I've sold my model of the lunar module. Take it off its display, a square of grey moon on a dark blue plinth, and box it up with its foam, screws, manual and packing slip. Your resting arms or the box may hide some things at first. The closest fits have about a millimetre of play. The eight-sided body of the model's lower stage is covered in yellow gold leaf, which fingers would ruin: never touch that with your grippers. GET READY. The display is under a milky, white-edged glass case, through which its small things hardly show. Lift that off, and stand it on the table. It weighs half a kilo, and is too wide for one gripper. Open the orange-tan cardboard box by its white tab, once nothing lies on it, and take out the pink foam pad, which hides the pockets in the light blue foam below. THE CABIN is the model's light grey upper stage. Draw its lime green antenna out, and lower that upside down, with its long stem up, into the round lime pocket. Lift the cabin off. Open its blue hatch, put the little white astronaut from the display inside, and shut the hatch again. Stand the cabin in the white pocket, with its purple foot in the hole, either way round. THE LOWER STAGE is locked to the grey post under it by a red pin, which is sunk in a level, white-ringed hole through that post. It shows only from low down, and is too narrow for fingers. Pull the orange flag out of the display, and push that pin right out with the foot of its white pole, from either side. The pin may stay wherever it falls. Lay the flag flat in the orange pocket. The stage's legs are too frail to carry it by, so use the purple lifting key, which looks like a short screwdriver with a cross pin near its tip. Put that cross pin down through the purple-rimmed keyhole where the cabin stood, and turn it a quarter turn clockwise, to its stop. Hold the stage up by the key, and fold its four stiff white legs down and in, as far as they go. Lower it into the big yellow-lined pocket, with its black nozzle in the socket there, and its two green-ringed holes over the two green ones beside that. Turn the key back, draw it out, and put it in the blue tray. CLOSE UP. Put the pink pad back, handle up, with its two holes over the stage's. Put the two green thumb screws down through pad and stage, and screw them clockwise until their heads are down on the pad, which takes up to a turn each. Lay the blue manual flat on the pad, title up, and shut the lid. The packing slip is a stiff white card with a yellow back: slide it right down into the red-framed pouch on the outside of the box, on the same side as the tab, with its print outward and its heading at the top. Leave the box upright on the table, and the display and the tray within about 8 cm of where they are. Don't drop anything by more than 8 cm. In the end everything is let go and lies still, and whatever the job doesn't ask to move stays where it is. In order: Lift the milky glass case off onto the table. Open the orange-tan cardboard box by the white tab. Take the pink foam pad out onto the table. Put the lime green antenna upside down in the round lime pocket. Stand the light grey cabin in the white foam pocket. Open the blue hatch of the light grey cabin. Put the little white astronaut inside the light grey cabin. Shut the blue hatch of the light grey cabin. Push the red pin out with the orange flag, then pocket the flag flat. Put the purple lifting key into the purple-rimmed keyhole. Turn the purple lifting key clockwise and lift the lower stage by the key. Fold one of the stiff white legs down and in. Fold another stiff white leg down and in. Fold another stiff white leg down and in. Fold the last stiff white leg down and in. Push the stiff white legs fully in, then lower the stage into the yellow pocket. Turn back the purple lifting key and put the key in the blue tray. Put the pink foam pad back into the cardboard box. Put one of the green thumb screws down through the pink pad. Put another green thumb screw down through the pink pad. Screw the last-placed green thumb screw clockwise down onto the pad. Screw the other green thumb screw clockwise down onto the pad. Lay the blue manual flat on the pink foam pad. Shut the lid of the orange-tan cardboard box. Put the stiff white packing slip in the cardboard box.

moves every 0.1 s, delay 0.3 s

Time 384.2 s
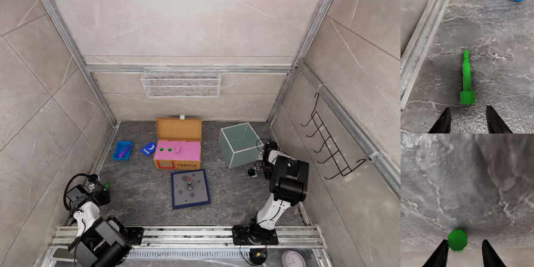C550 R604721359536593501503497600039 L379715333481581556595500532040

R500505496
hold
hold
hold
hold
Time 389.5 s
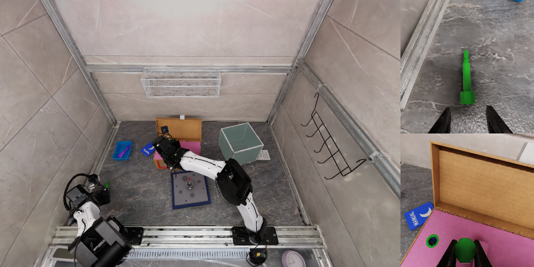C550 R460678389484548586597492523020 L379715333481581556595500532040

R493485504505503508490
R493484504505503508490
R493484504505502508490
R494485503504502507490
R495486503504501505490
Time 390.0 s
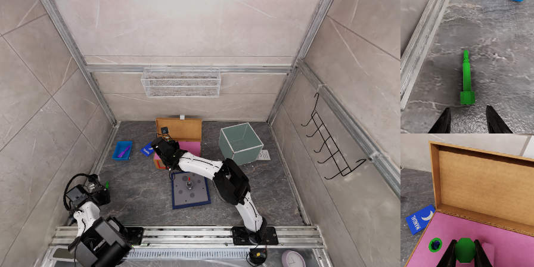C550 R458678390484546587598496520020 L379715333481581556595500532040

R497490502503501503490
R499495501
hold
hold
hold
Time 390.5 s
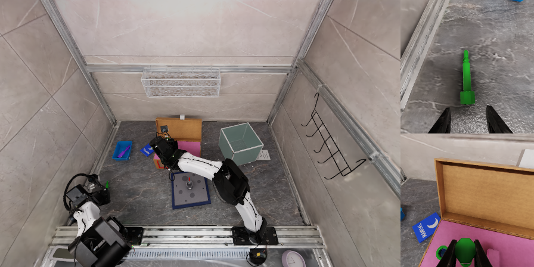C550 R457675391482541589598502519020 L379715333481581556595500532040

R500502500
R499504499
R499505499
R498507500
R498508500
R498508500
R499508499
R499507499
R500508499
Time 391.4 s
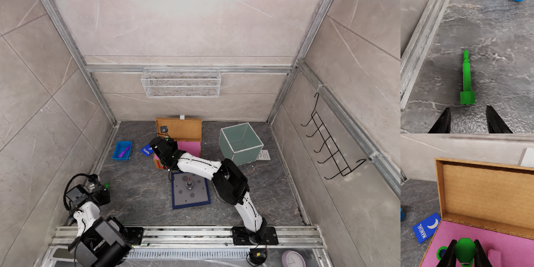C550 R456676391483541589598501518020 L379715333481581556595500532040

R501510499
R502512499
R502515498
R503517498
R503519497498500497490
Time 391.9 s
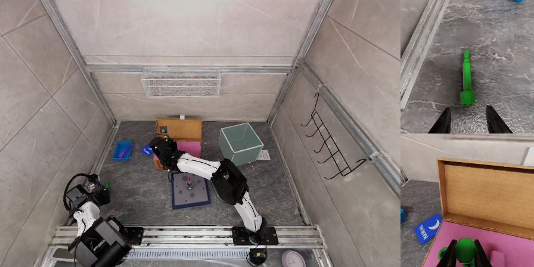C550 R455676391482540590598503519020 L379715333481581556595500532040

R503517497498500497490
R503515497498500497490
R504513497
R504513498
R504513498
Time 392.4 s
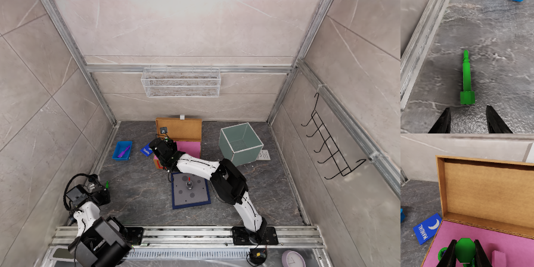C550 R455677391482540590598503519020 L379715333481581556595500532040

R504512498
R503510498
R502506499
R501503499
R501502500
hold
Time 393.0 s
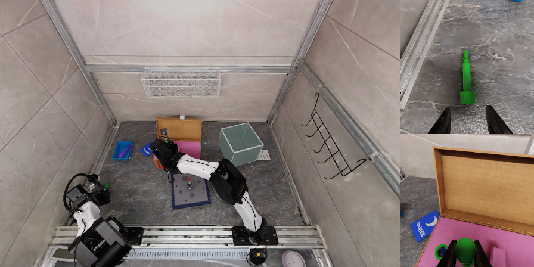C550 R456680391483541589598501519020 L379715333481581556595500532040

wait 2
R500502500
R500504500
R500505500
R500506500
R499505501
R499504501
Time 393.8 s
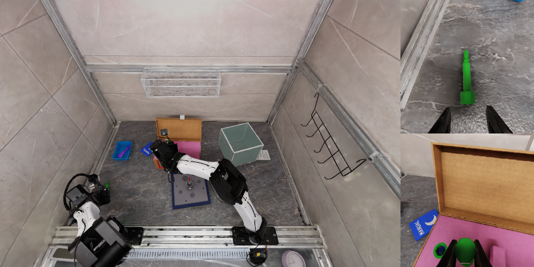C550 R456681391483542589598500518020 L379715333481581556595500532040

R499504501
R499504500
R499504500
R499504501
R499504501
